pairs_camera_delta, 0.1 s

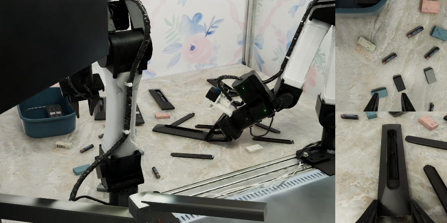R 125 65 1409, -74 44 51, 36 -38 85, 43. L -213 0 1268, -3 79 62, 94 -19 28, 26. Camera 639, 1 -92 -40

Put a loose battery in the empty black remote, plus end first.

R: position x=-2 y=+1 z=-4 rotation rx=-0.5 ry=-1.2 rz=-0.1 grip=-11 | L: position x=+38 y=+16 z=-38 rotation rx=-8.1 ry=+0.6 rz=-0.8
